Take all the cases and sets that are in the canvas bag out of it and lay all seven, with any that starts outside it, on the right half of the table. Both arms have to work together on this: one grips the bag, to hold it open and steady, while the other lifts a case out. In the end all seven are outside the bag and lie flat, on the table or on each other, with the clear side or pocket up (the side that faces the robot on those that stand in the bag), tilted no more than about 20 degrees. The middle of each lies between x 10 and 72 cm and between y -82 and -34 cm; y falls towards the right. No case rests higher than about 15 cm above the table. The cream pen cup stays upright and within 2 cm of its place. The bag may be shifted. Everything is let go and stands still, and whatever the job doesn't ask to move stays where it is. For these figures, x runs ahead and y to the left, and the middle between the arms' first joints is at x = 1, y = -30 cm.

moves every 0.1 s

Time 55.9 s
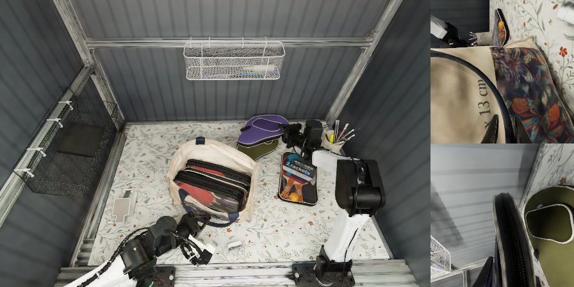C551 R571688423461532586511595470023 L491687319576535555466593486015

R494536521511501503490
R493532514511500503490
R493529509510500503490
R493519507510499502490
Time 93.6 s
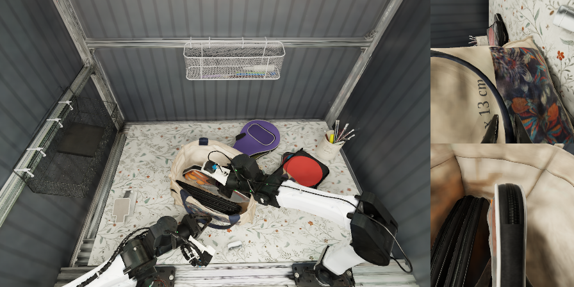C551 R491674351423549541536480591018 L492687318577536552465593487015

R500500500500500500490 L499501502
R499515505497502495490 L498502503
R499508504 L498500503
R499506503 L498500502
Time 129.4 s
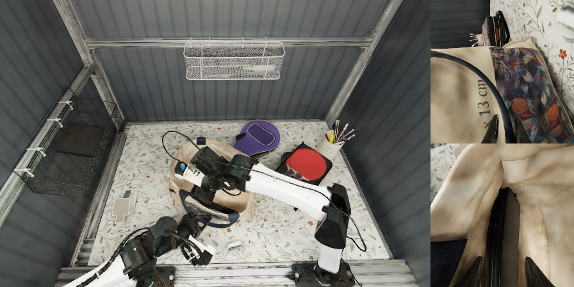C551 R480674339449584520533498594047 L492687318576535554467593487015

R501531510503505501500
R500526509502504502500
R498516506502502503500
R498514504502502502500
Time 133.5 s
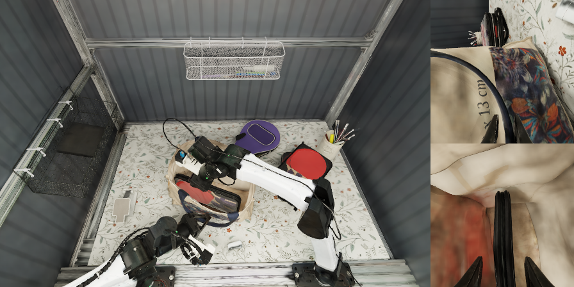C551 R479678350455586523543498590046 L491687319575536556466593486015

R499527501
R497521502500499500500
R495518503500498501500
R495515504
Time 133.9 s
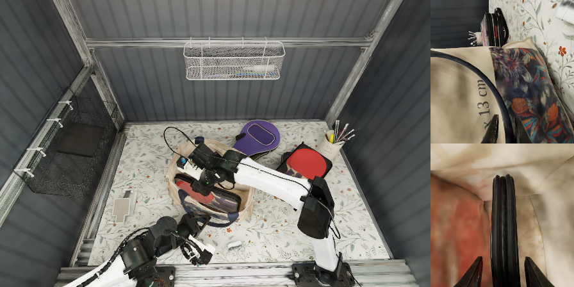C551 R480685350458588522543498590046 L491687319575536555466593486015

R494513503500497502500
R494513502500497501500
R495514502500496501500
R495513501499496501500
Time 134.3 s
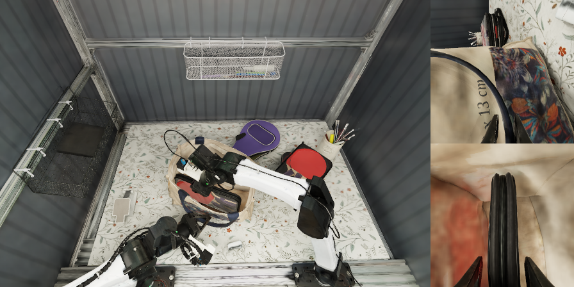C551 R480688350457587522542498591046 L491687319575536555466593486015

R496515501499496500500
R496512500498497500500
R496510499498497501500
R496508499498497501500
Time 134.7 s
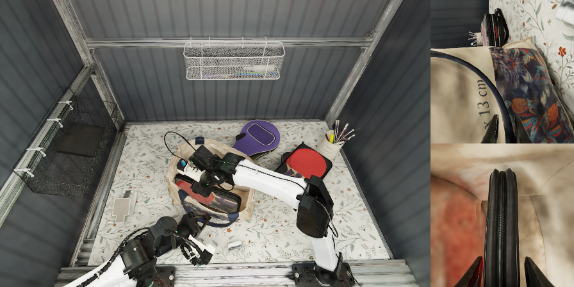C551 R480690351457588522541498591046 L491687319575536555466593486015

R496507499
R496506499
R496506499
R497506498
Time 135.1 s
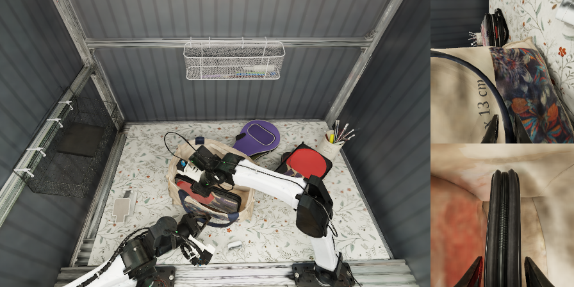C551 R479690351456587520540499592046 L491687319575536555466593486015

R498504499
R499502499
hold
hold
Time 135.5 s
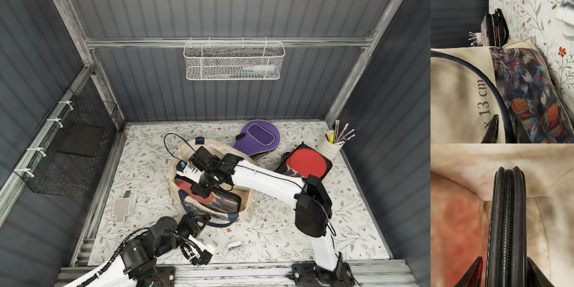C551 R479691350456588519539499592046 L491687319575536555466593486015

hold
R500499501501501500460
R500499500501501500460
R501498501501501500476
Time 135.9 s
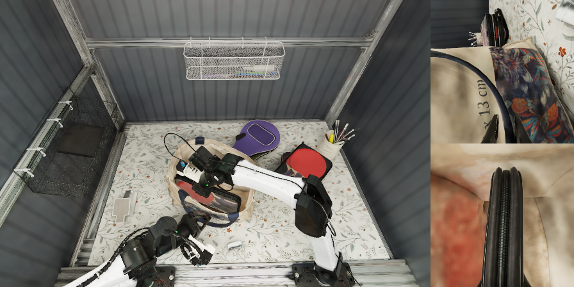C551 R479691351456588519539499592016 L491687319575536555466593486015

R501498501501501500485
R501497501501500501485
R501497500501500501485
R506489499501500505490
R510482498502500509490
R516474497502500514490
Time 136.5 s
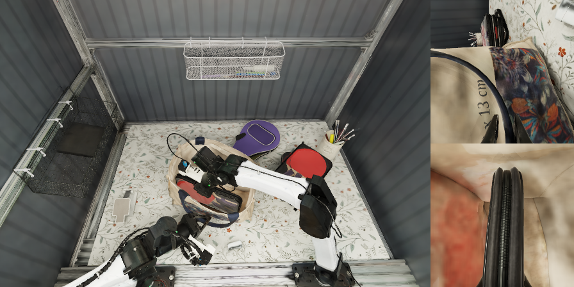C551 R480690350452585520539500592017 L491687319576536555466593486015

R520468497501501516490
R521462498501501520490
R519457499502501523490 L499500502
R516450500505502527490 L498500503
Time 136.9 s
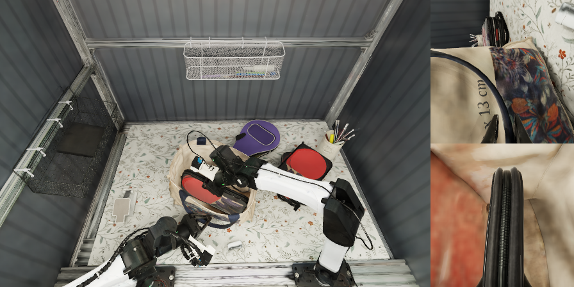C551 R488685350439576521540506592017 L492687318577535554466593487015

R512445501508502530490 L498500503
R508439500511501533490 L498500503
R504432500513501535490 L498500503
R505426502515501535490 L497500504
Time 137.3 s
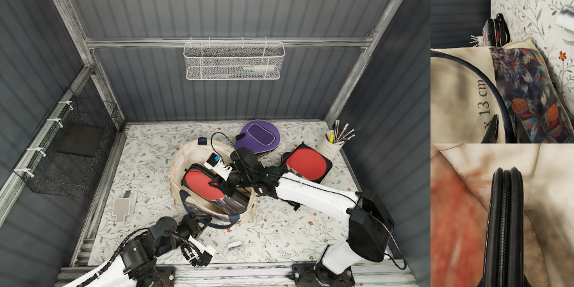C551 R493678349426561526541510591017 L492687318577535553467593487015

R506420502516502536490 L497501503
R505412505517502537490 L497500504
R504408506517502537490 L497499505500496500490
R495404509515502532490 L496500505500497500490
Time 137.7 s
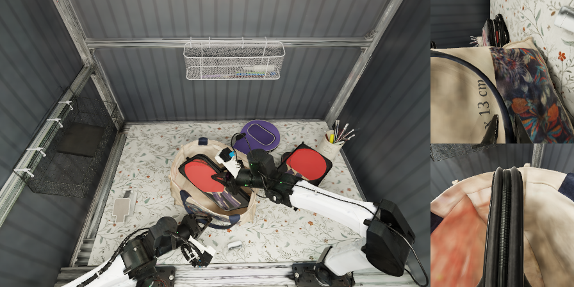C551 R495665350414537534541512590017 L492687318577535553467593487015

R485397510515501528490 L497500504
R481383508514500523490 L498502502
R481368508515500520490 L498504500500500503490
R488365501515499514490 L500508496500503506490
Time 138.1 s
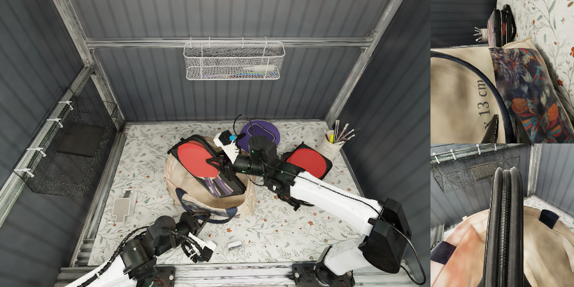C551 R491644355411526537541512591017 L491684320576531557472595485015

R494370493514499509490 L500510494501504507490
R502383490511500502490 L500510494501504507490
R508397489508500497490 L500508495501503506490
R526423505502504500490 L499506498500502504490
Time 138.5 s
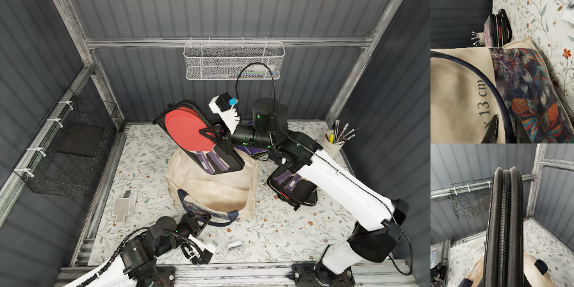C551 R488613354409520536538505592017 L492686319576534555469594486015

R545445520496508504490 L499504500
R564466534491512509490 L499502501
R574469544488514515490
R577465538489513522490
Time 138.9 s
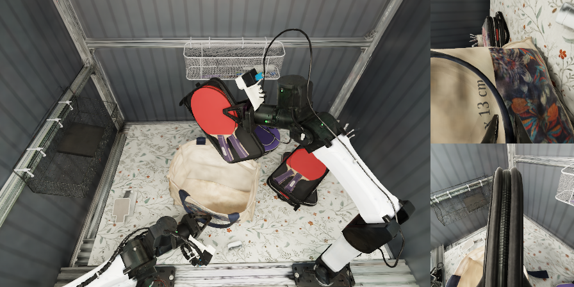C551 R508608370416526548553518583017 L492687318577535554466593486015

R576459527492511526490
R576457514495510528490
R576451507499510530490
R575455498502510531490
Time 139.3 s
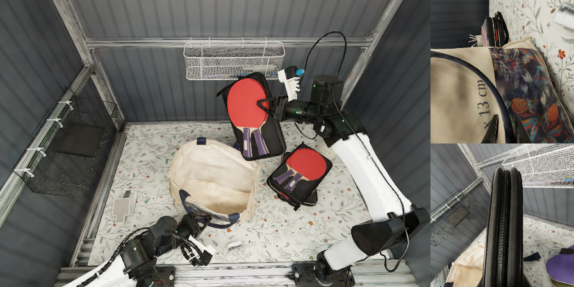C551 R536615384424524560563547562017 L492687318577536553466593487015

R574463495503511529490
R573476492503512527490 L499499501
R568482490502512526490
R563488485502512525490
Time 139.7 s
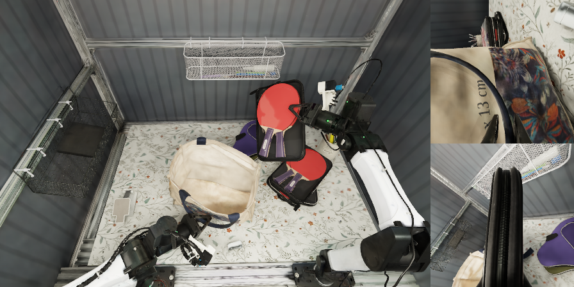C551 R564626388434518573561570538017 L492687318576536554465593487015

R559490482502512524490
R554489480502512523490
R550488480502512522490
R543489481501513522490
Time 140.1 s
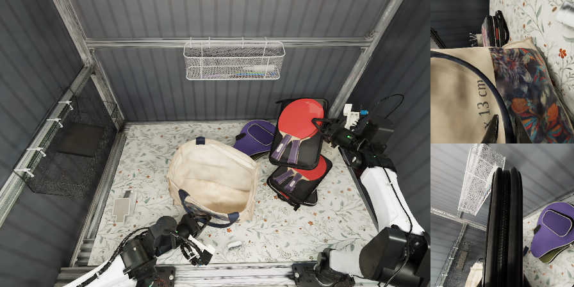C551 R586640385447517583548587513016 L492687319576536554466593486015

R539493482500513521490
R532498484499514520490
R529502487498514519490
R524506490497515519490
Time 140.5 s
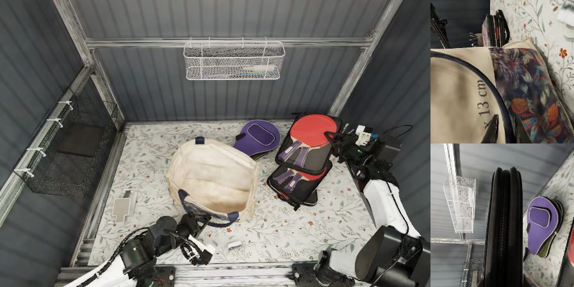C551 R598653381459520589527596491016 L491687319576535554467593486015

R523508495496517518490
R518513492497517516490
R516517490498517514490
R510525489503512508490
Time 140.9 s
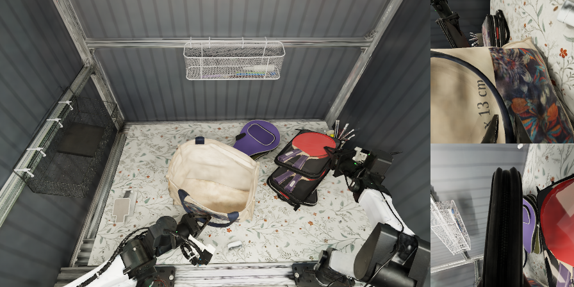C551 R603672376469530590505595470016 L491687319576535555467593486015

R506529492509508502490
R505522499514504498490
R506515506516502496490
R506502511516501495490
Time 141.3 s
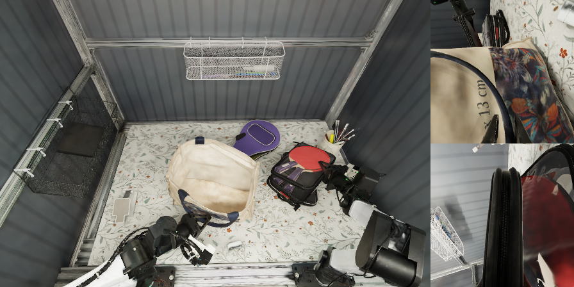C551 R603688373471528592502596471016 L491687319576535555467593486015

R505505508512502496490
R504503505508502498490
R504502503505503500490
R504499502502503501490
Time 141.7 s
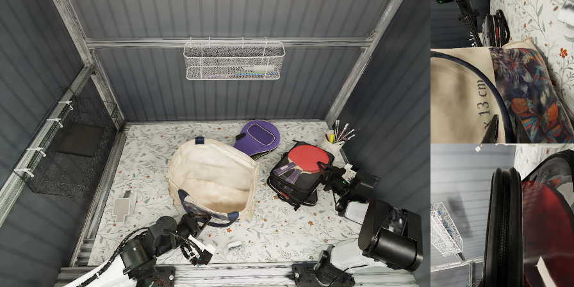C551 R603691375471522593506598479016 L491687319576535555467593486015

R503497501501503501490
R503496501501503501490
R503496501501503501490
R504496501501503501490
R504496501500503502490
R504496501501503501490
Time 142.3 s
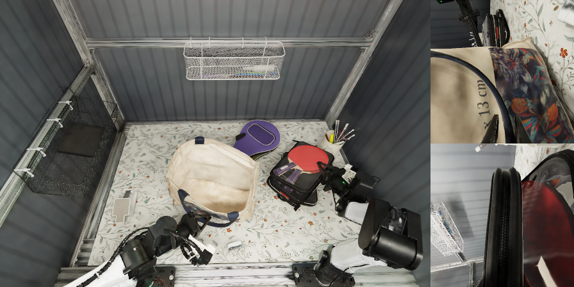C551 R603691375471522593505598479016 L491687319576535555467593486015

R503497501
R503497501
R503497501
R503497502
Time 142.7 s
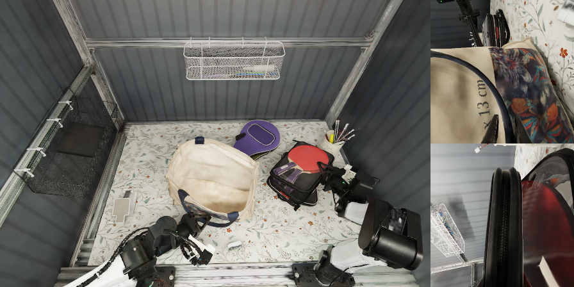C551 R603691375472521594504598479016 L491687319576535555467593486015

R503497502
R503497501
R502498501
R501498501
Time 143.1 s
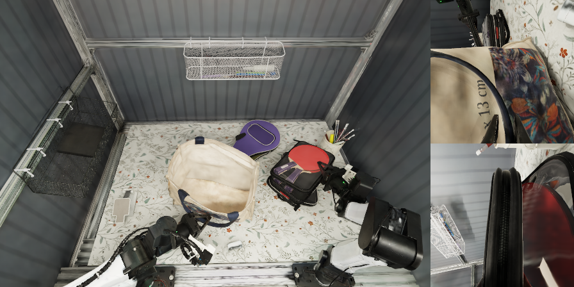C551 R604691375473521594504598479016 L491687319576535555467593486015

R501498501
R501498500
hold
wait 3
R500499501497500499540 L500500500500500500531
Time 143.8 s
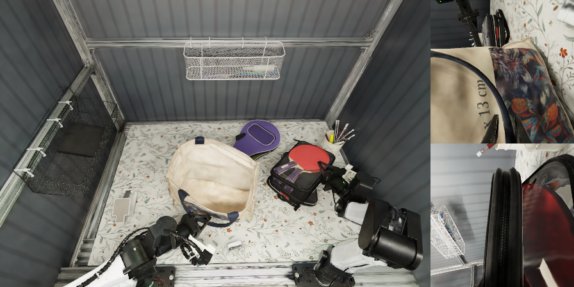C551 R604691375474521594504598479021 L491687319576535555467593486018

R500499502494500498540 L500500500500500500531
R498500502488499497529 L500498500501500500524
R495501503484496495500 L501490500503501499500
R496504495479496494500 L497485499504501498500
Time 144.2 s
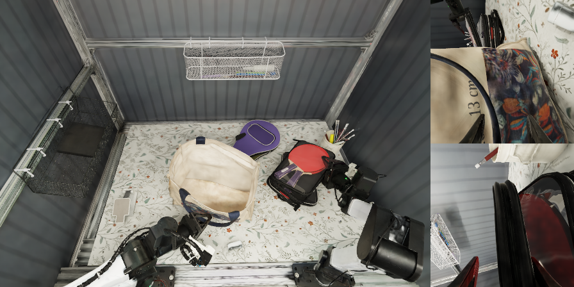C551 R607689376480531593506595469055 L491690318575538554465592483045

R495511486474495494500 L494481496504501498500
R496514473474495495500 L488476491504501498500
R496515465477494497500 L484473489503501499500
R495506462483493499500 L482471487
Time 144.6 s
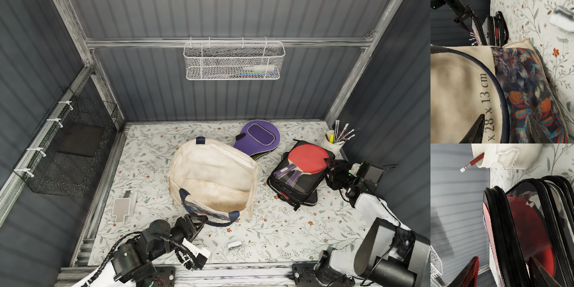C551 R609689372483549586511587453055 L488686316576536554467593484045

R495495464489493501500 L481475486
R491477472494492502500 L483482488
R488470477496491503500 L486487491
R485472483496490505500 L490490494
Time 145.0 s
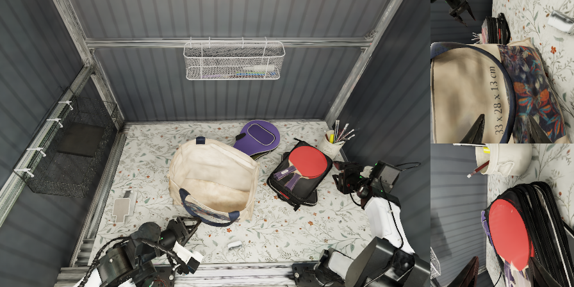C551 R613680363487554583514584448055 L482681312576536554467593484045

R484477486496491506500 L493489496
R483486488495491507500 L496487498504500500500
R482490489496491507500 L498485499504501499500
R483494491497492506500 L499484501505500498500
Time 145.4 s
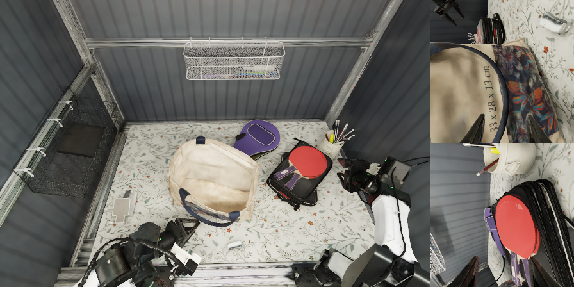C551 R612673360486556582513583446055 L481682311575539553465592482045

R484496493498492505500 L499483502505500498500
R485497495498492505500 L499483501505500498500
R486498497499492505500 L499485502505500498500
R486498498499492505500 L500491501504500499500
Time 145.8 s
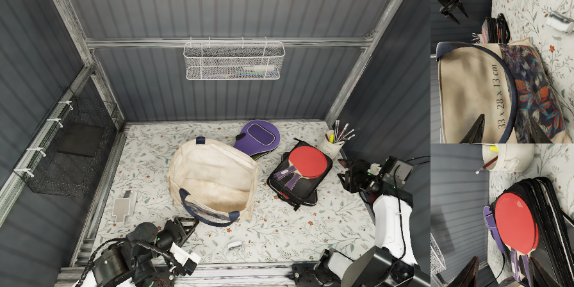C551 R612673359485557581513582445055 L481679311576537553466593485045

R486500499499492505500 L499497502
R487500499500493504500 L500497502
R489500500500494504500 L500498501
R492501500500495503500
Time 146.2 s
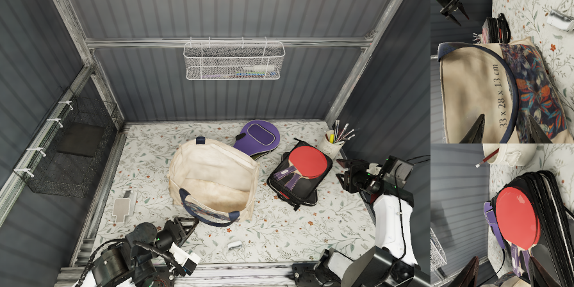C551 R610672359480556580513583445055 L481678311576536554466593486045

R495502500500497502500
R497501500
hold
hold
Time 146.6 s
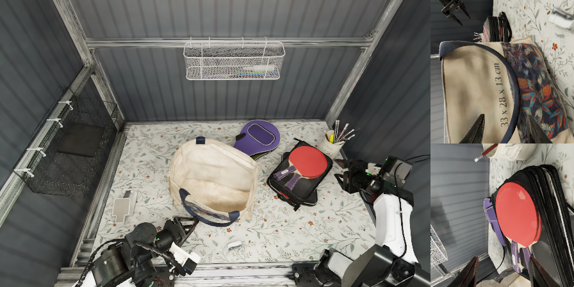C551 R609673359477556580513583446055 L481678311576535555466593487045

hold
hold
hold
hold
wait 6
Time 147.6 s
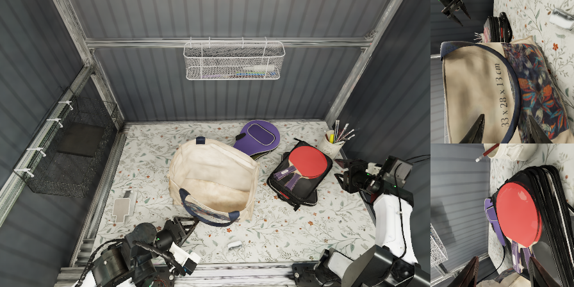C551 R609672359478555580514583446055 L481678311576535554467593487045

hold
hold
hold
hold
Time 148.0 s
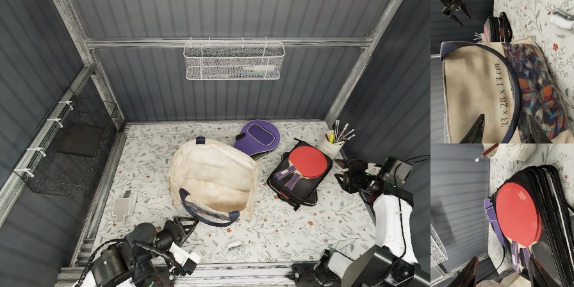C551 R609672359478556580514583446055 L481678311576535554467593487045

done
